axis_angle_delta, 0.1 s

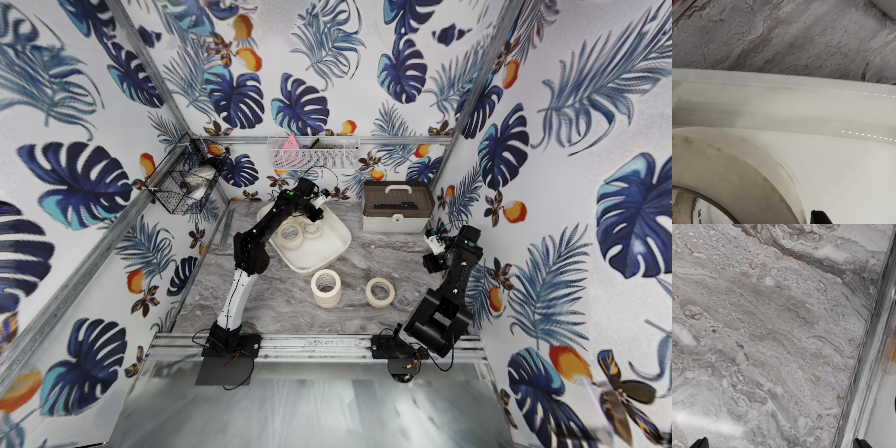R 265 -445 164, 42 0 -91, 28 -95 13, 64. L 520 9 143, 39 -39 -84, -74 -68 -3, 24. Camera -152 -79 891, 64 1 -77, 1 -100 0

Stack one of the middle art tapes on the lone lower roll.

right rotation: -0.43 0.02 0.90 0.1; gripper: 6.5
left position: -2.8 -2.4 5.2; rotation: -0.22 -0.56 -0.80 6.8; gripper: 0.0
